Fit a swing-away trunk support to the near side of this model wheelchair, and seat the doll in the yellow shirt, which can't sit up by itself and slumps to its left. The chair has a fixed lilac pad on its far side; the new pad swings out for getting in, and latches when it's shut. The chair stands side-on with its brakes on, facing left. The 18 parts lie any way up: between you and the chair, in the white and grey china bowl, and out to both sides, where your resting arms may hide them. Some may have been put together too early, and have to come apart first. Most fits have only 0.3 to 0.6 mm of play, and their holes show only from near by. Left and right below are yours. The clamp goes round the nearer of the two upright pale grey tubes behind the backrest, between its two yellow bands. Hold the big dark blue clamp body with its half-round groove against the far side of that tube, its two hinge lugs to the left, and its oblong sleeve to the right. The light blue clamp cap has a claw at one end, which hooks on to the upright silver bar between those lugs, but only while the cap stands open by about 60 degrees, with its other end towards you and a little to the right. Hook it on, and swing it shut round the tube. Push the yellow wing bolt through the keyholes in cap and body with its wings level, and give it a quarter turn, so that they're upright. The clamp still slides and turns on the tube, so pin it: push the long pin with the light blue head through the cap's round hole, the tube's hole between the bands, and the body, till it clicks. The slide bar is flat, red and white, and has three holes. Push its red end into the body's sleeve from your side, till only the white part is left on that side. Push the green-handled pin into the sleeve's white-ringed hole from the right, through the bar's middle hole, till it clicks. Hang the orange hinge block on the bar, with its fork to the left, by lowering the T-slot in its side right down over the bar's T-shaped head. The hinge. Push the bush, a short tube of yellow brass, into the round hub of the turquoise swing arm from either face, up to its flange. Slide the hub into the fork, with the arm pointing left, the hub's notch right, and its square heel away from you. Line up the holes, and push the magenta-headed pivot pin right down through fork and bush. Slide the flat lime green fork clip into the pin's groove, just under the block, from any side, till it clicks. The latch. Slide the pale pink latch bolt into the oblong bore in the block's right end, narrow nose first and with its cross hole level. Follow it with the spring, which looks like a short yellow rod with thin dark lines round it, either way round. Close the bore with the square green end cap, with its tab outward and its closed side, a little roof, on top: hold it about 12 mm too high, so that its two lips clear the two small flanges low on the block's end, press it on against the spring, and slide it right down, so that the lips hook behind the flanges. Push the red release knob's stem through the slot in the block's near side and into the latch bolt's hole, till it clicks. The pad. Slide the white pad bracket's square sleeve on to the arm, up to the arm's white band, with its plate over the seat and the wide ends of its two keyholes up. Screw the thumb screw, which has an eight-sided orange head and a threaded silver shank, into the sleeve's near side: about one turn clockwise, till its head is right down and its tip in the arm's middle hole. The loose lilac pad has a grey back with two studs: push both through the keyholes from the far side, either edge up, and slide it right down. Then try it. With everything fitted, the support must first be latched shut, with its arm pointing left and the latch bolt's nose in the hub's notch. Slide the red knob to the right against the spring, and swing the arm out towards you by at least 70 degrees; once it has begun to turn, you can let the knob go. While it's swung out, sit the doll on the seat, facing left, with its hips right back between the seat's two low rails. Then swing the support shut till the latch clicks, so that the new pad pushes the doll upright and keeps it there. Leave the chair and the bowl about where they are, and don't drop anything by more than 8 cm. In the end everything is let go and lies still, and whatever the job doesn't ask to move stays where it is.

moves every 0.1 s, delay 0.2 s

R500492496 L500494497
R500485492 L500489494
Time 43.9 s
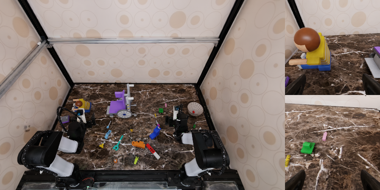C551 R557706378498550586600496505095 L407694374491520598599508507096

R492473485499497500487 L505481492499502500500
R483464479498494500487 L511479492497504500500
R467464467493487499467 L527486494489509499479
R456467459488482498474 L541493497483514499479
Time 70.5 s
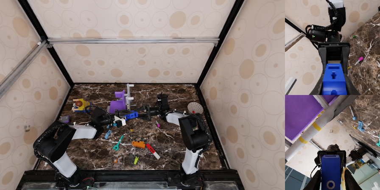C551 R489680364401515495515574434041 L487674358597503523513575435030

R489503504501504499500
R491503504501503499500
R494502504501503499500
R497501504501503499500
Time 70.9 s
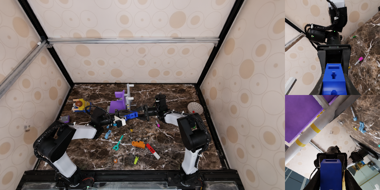C551 R487680364401516496515574434041 L487674358597503523513575435030

R497500504501503499500
R497500504
R497500503
R498499503
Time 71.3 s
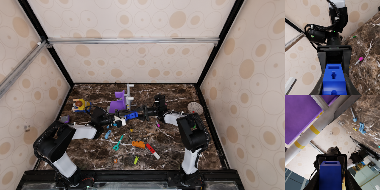C551 R486681365401517497515574434041 L487674358597503523513575435030

R499499502
hold
hold
hold
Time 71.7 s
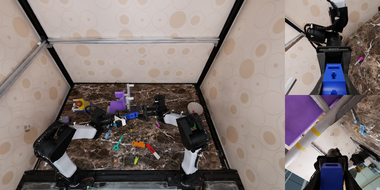C551 R485681365401517498514574434041 L487674358597503523513575435030

hold
hold
R500500499500500500495
R500500499500499500495
R500500499500499500490
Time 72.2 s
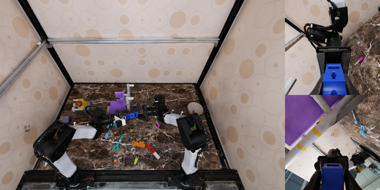C551 R485681366401517499514574435039 L487674358597503523513575435030

R500500499500500500490
R500500499500500500490
R500500500500500500490
R500500499500500500495
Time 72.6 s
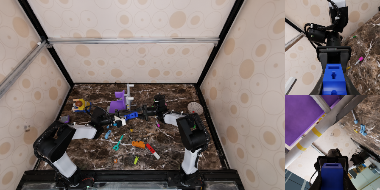C551 R485681366401517499514574434030 L487674358597503523513575435030

R500500500500500500495
R500500500500500500495
R500500500500500500505
hold
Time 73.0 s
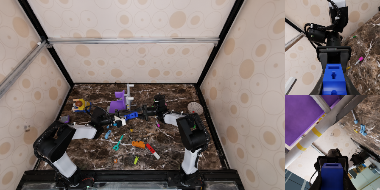C551 R485681366401517499514574434030 L487674358597503523513575435030

hold
L500500499500500500514
L500500499500500500512
L499500500500500500508
L499500500
hold
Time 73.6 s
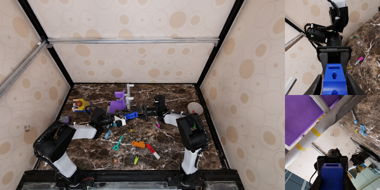C551 R485681365401517499514574434030 L487674358597503523513575435041

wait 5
L490500497
L481500495
L466503490499500501500
L458502484
R506501512507503501500 L461515475499503503500
R512503525513507502500 L468531468497505506500
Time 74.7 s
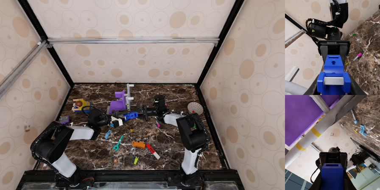C551 R485681365401517499514574434030 L480676358597504526515573433041

R523505544524513502500 L476544463494506508500
R534506559532518502500 L479549463492505509500
R544503567540523501500 L477538477486497507500
R548499569545525500500 L475526492480490506500
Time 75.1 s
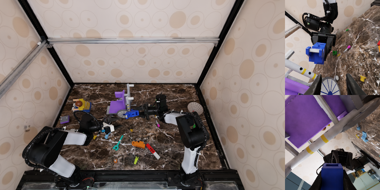C551 R490683374402515510507583444030 L468688349596513525510568427041

R545493561545524499500 L473506512477482503500
R541490553544523498500 L473496526474476501500
R517486537536518498500 L471487533471471498500
R496484525528513498500 L469481538471469496500
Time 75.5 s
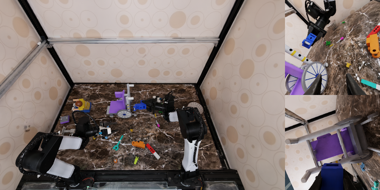C551 R504686393408508537499597476030 L461691350591521535519555418041

R483484515520508499500 L465478535471466494500
R479486510514505500500 L461479531471465493500
R488489509510504500500 L457482523471464492500
R498491510507504500500 L454484519472463492500
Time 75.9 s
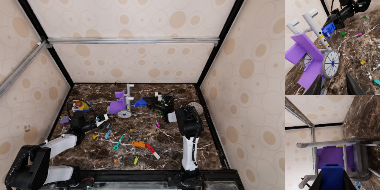C551 R501685397411502545500600494030 L452681362578527556547534419041

R503492509506504500500 L451487511474463492500
R503492508506503500500 L449490505475462493500
R502493507505503500500 L445493497476462494500
R502493507505503500500 L444494491477461495500
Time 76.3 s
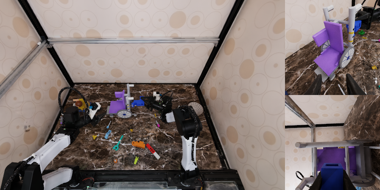C551 R500684397411502546500600496030 L438674367557537574575513435041

R502494506504502500500 L443497483479462497500
R501495504503501501500 L444500477480462498500
R501498502 L448503472481465500500
L452503470483468501500
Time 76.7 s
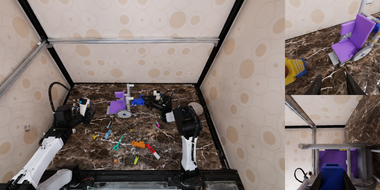C551 R500683399412500548500600500030 L425670365533548581592501462041

L459503471486473501500
L464502472489477502500
L472501477491482502500
L478499481494486502500
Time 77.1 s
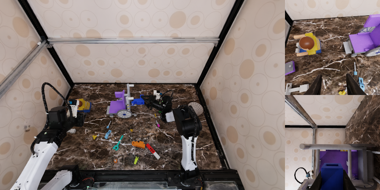C551 R500683399412499548500600501030 L412670357509560580600498491041

L497496493495494499500
L513493503495500496500
L533490514494507491500
L548490520493512488500
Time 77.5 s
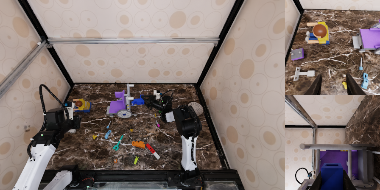C551 R500683399412499548500600501030 L408670353500566575600497503041

L561494521490515485500
L572493521488517482500
L578490519488517481500
L580488518488517480500
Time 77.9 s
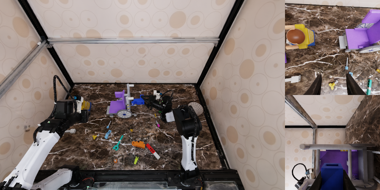C551 R500683399412499548499600501030 L422669360515572567599487492041

L576492514487516481500
L573494512486516482500
L565495509487515484500
L560495507488514485500
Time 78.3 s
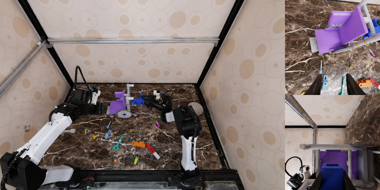C551 R500683399412499548499600500030 L446668368539575553592468478041

L550496503490512487500
L544497501491511488500
L535497498493509490500
L529497498494508492500
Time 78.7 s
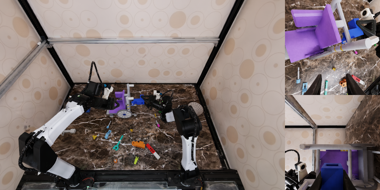C551 R500683399412499548499600500030 L465668373555574538583453471041

L520496497496506494500
L513495497498505496500
L508496496498503497500
L506496496499503498500
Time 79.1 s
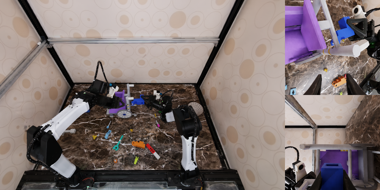C551 R500683399412499548499600500030 L470668373561573532579447470041

L506497497499503498500
L505497497499503499500
L505498497
L503500498
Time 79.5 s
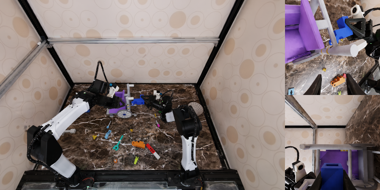C551 R500683399412499548499600500030 L471667373562572531578445470041

L501501498
hold
hold
hold
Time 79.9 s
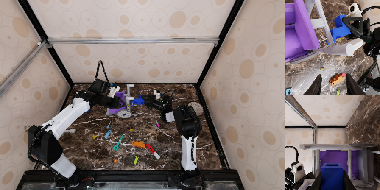C551 R500683399412499548499600500030 L472667372563572529578445470041

hold
R490501500500501499500
R480501500
R482501501
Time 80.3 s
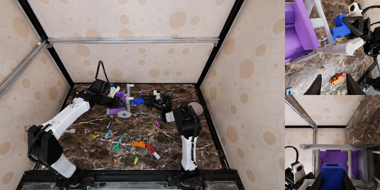C551 R500683399412499548499600500030 L472667372563572529578445469041

R479502500
R482503500
R486504501
R486504498
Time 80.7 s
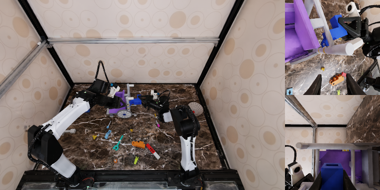C551 R494682399412499548499600501030 L472667372563572529577445469041

R488503497
R489503495
R490503495
R492503493
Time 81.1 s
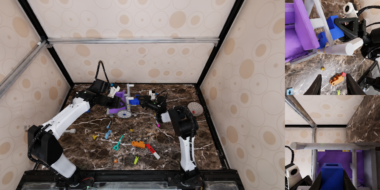C551 R490682398413499549499600501030 L472667372563572529577445469041

R494503492
R496503493
R497503492
R498502491
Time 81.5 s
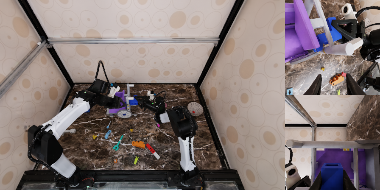C551 R489682397412499548499600500030 L472667372563572529577445469041

R499501492
R499499493
R499496495
R499495495
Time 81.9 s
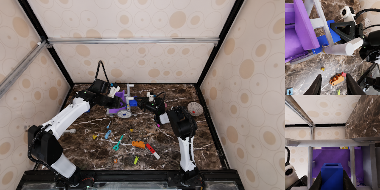C551 R488684396413500549500600499030 L472667372563572529577445469041

R499496495
R499494495
R499492497
R500491498
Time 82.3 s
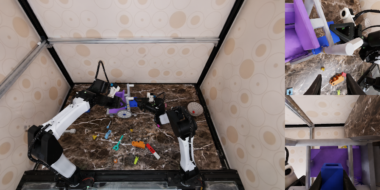C551 R488685395413501549500600498030 L472667372563572529577445469041

R500491499
R500495499
hold
hold
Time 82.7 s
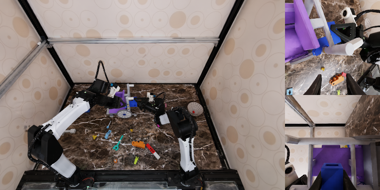C551 R488683395413500549500600500030 L472667372563572529577445469041

hold
R500500498
R500499496499501501500
R500499496
R500499497
hold
